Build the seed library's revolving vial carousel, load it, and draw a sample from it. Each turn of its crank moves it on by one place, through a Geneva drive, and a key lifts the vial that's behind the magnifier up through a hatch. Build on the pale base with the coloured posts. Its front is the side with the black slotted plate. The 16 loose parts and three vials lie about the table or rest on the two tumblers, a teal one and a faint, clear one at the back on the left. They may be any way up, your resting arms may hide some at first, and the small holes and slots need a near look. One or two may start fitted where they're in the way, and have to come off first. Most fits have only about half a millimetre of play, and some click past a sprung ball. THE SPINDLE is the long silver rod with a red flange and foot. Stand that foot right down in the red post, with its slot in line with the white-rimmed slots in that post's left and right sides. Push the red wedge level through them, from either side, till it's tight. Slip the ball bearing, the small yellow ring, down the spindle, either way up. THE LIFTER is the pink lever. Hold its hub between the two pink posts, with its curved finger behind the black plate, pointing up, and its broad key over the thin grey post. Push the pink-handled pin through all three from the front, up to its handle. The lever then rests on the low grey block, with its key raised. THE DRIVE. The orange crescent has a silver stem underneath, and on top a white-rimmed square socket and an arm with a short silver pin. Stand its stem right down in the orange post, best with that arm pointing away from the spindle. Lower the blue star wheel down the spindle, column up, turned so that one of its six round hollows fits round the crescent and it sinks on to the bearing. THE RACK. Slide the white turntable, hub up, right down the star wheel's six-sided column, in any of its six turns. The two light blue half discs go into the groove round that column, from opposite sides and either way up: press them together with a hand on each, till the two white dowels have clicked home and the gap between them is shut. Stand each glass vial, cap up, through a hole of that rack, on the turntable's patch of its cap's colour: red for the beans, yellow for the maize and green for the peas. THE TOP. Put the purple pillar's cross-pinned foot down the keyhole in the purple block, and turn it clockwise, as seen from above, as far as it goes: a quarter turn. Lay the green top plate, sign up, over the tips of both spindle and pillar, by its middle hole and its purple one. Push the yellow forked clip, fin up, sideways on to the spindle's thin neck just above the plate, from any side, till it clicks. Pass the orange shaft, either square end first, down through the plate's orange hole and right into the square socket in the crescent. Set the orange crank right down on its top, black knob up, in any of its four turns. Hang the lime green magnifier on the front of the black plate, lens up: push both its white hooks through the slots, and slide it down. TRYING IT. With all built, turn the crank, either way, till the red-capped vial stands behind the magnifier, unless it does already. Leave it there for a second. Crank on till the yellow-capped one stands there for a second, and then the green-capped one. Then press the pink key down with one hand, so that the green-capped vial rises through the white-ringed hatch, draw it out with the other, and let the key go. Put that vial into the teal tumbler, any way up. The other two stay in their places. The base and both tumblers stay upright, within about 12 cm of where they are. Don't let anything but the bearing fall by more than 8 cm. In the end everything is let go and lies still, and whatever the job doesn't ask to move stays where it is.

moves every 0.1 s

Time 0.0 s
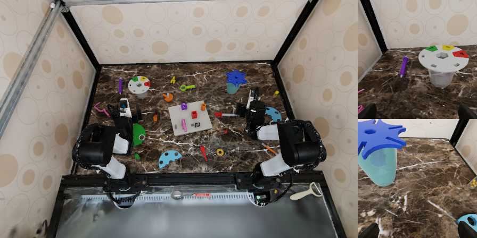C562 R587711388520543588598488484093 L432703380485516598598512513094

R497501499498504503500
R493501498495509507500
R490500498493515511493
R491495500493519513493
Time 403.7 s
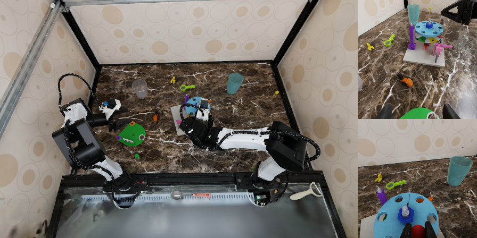C562 R523688367514526596599502485017 L439688355586538536539499408058

R500504500
R500507500500500501490
R501509500501501502490
R501509500
R500505501
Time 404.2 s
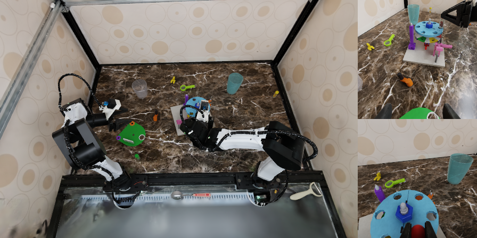C562 R523691367515526596599502484017 L439688355586538536539499408058

hold
hold
hold
hold
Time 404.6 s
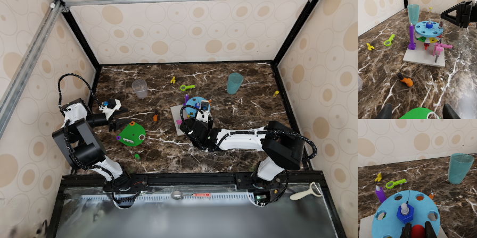C562 R523690367514525596599504484017 L439688355586538536539499408058

hold
hold
R500502500
R500504500499500499490
R500506500499500498490
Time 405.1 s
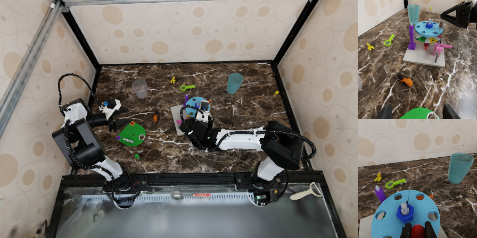C562 R523691367515525596599504484017 L439688355586538536539499408058

R500507501
R499506500
R499506500
R498505500498498498490
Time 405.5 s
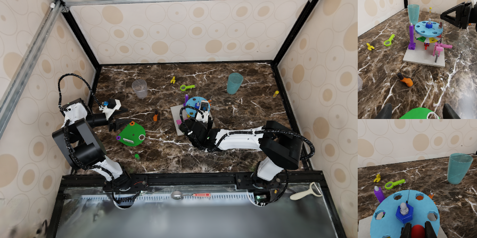C562 R523691368516524596598504483017 L439688355586538536539499408058

R499506500498498498490
R498505499498498498490
R498506499498498498490
R498505499497498498490
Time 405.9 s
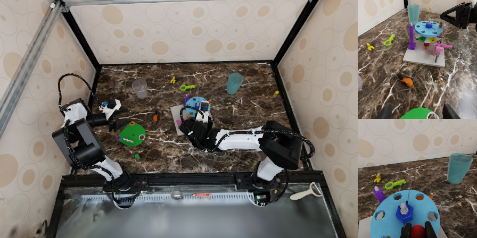C562 R523691368516524596598504483017 L439688355586538536539499408058

R499505500497499498490
R498505500498499498490
R498505499498498498490
hold
R500495500
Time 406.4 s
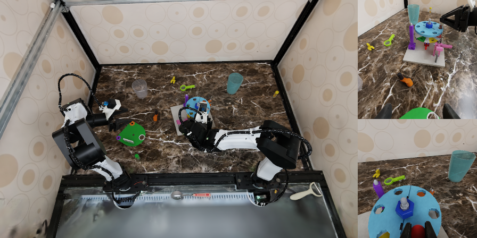C562 R522694367515526595599501485017 L439688355586538536539499408058

R501495500
R501494500
R501495500
R501495500
R501495500
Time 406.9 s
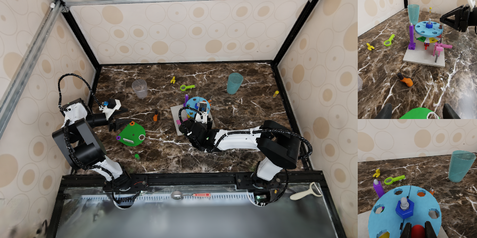C562 R522694367514526595599500485017 L439688355586538536539499408058

R500495500
R500496500
R500497500
hold
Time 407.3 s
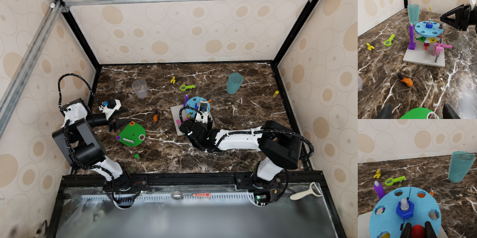C562 R522693367514526595599501485017 L439688355585538536539499408058

hold
R500502501500501500490
R500505500
R499507500
R499510500
R500511501
R500514501
R500516501
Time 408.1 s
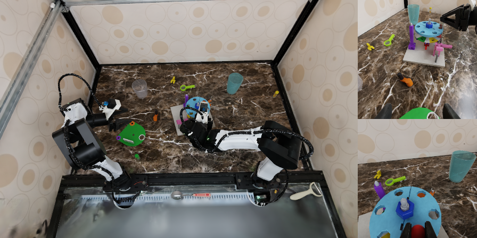C562 R522694367514526596599502485017 L439688355585538536539499408058

R499516500
R499516500
R500517501
R500516501
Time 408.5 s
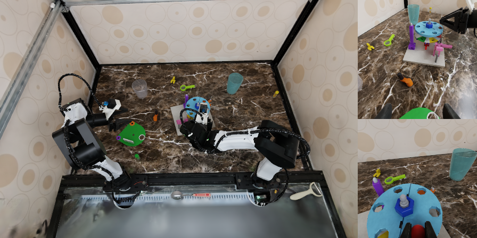C562 R522696367514526596599502485017 L439688355585538536539499408058

R500516501
R500517500
R500516500
R500514500
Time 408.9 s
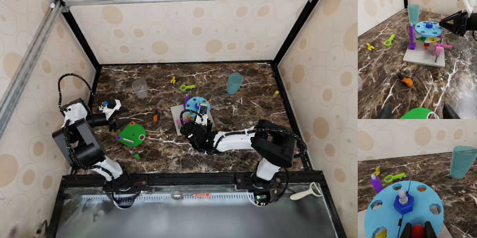C562 R522698367514526596599503485017 L439688355585538536539499408058

R500511500
R500510500
R500510500
R500510501
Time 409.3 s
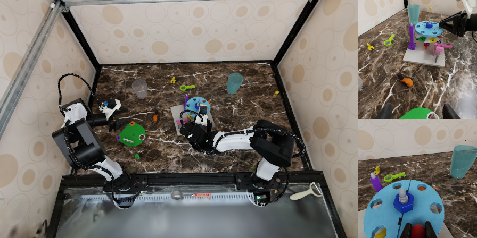C562 R522699367514526596599502485017 L439688355585538536539499408058

R501508501
R500500500
R500500500
hold
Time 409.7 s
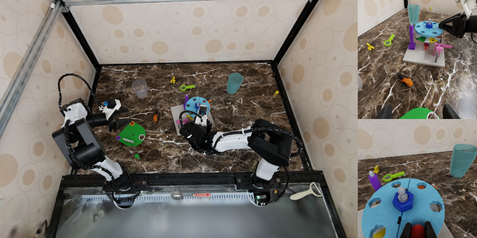C562 R522700367515526596599502484017 L439688355585538536539499408058

hold
R500500500500500499514
R500500500500500499513
R500500500500500499512
hold
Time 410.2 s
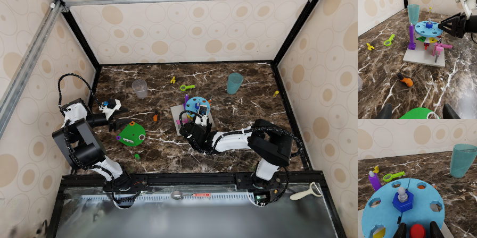C562 R522700367515526596599502484029 L439688355585538536539499408058

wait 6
R499494494501498501500
R498488488501496503500
R503486476500499502500
R506482466498502501500
R521487479497504501500
